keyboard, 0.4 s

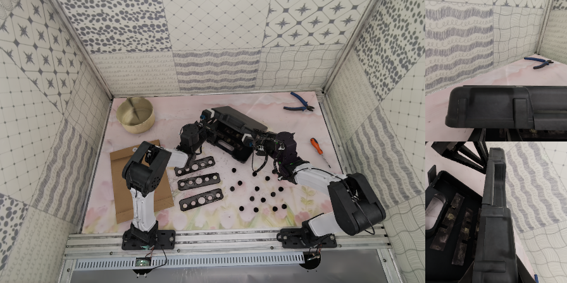R 155 825 520, -50 32 80, 39 -74 54, 31. L -5 837 602, 58 12 80, 81 -1 -59, 21. Camera 977, -2 86 51, 100 2 0

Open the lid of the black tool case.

R> d10 r7 w10 k16 q2 j9 x6 L> x1
